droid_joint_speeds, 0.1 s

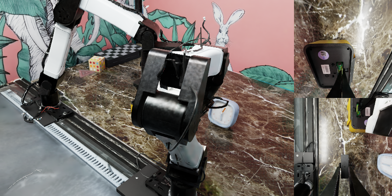R joints 18 55 41 -63 -22 -72, 147 -191 108, 8 41 -91, 100 1 10, 19. L joints -55 113 86 -62 1 32, 203 -9 65, -2 -4 -100, -100 -2 2, 1. Camera -406 -567 579, 62 59 -51, 69 -73 0

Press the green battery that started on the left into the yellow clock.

[0.00, 0.00, 0.00, 0.00, 0.00, 0.00, 0.82, 0.01, -0.02, -0.10, 0.09, 0.00, -0.01, 0.98]
